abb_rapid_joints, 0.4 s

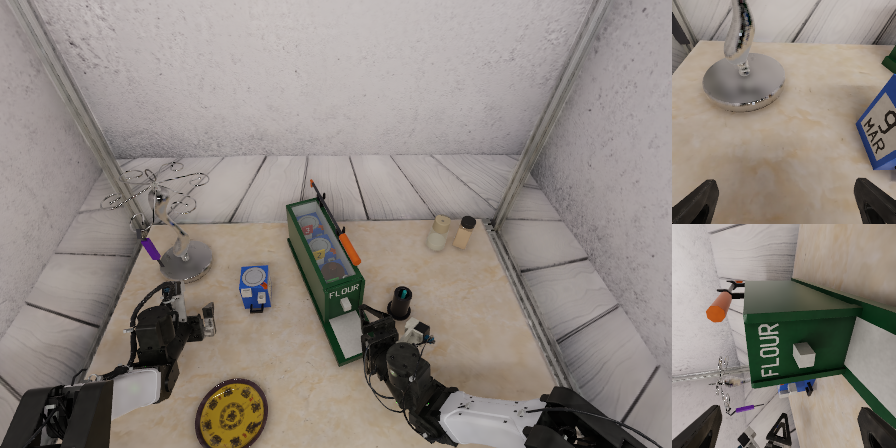R joints 44 81 22 44 22 96, 313 -88 136, 90 35 -24, -23 -8 -97, 94. L joints 4 88 26 35 2 0, 395 328 85, 90 3 -44, 4 -100 2, 94. Camera -75 5 863, 69 -4 -72, -4 -100 2
T_ROB_R: MoveAbsJ [44.3,81.2,21.8,43.7,22.1,95.9], vmax, fine, tool0;
T_ROB_R: g_MoveTo 94.0;
T_ROB_L: MoveAbsJ [4.1,87.9,26.5,35.2,1.8,-0.3], vmax, fine, tool0;
T_ROB_L: g_MoveTo 93.7;

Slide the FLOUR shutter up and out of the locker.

T_ROB_R: MoveAbsJ [46.9,83.6,21.5,47.0,25.0,96.8], vmax, fine, tool0;
